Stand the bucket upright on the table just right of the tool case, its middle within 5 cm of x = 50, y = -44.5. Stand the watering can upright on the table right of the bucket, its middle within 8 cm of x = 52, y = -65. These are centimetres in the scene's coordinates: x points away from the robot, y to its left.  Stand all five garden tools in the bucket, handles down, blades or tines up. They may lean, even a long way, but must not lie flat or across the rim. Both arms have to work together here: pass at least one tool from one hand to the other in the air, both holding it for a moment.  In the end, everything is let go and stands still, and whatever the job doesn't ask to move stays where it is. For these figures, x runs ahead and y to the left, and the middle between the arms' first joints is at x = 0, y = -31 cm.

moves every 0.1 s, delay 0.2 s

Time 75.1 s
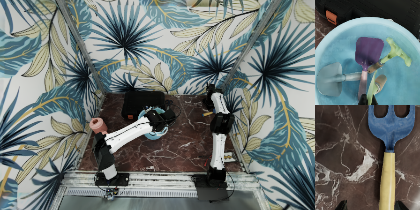C552 R616700408526595518535507407052 L496660352480575563586483548003

R506514487492501498500
R504513489493501498500
R501510492495500499500
R500505496
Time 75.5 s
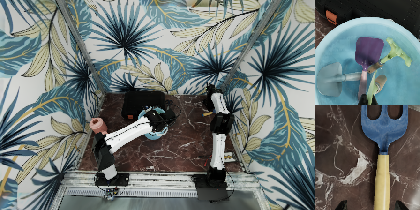C552 R618703406528595512534501406052 L496660352480575563586483548003

R499501498
R499499501
R499499501
R499498502
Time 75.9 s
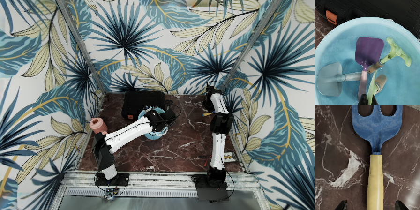C552 R618704404529595510534499406052 L496660352480575563586483548003

R499498502
R499498502
R499498502
R499498501
R500498501
R500498501
R499510495501501501500 L498513500499502500498
R498522489501502501500 L495525501499503500498
R500525492 L495532502500503500498
R504514506507502500500 L501530506502503498498
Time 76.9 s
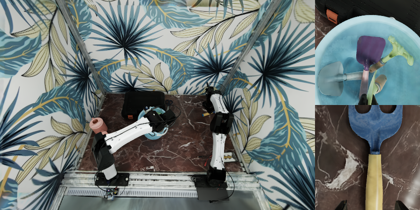C552 R618713399528596502534492406052 L494667350479576561588487546003

R506502518511502499500 L505523509503501496498
R507506514509502500500 L505520509503501496498
R506506509506502500500 L503516509503500497498
R505505506504502501500 L501514508502500498498
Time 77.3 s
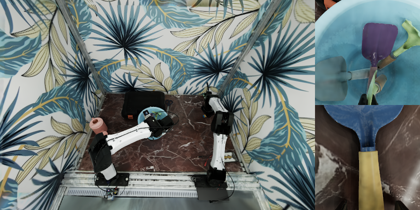C552 R618716401529595507534497406052 L495675350482576562588485544003

R504505503502501501492 L500510506
R502505501501501501492 L499509504
R501505500500501501495 L498509503
R500504499 L496509502
